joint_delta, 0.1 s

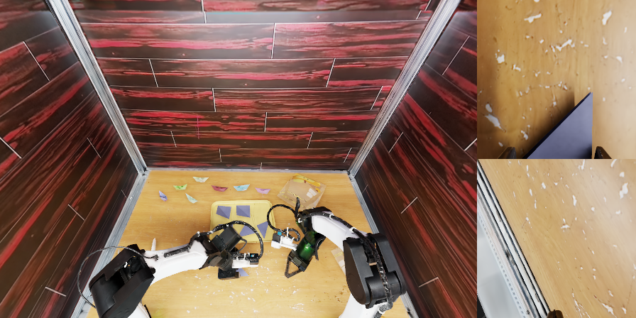R joints 12 104 64 -79 -37 -46, 180 -156 82, -52 50 -69, 53 -44 -72, 0. L joints -47 96 52 -25 14 39, 206 24 29, 4 -41 -91, -100 -4 -3, 47. Camera -57 -1 888, 70 4 -71, 4 -100 -1

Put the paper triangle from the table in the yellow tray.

L523531612432485464490
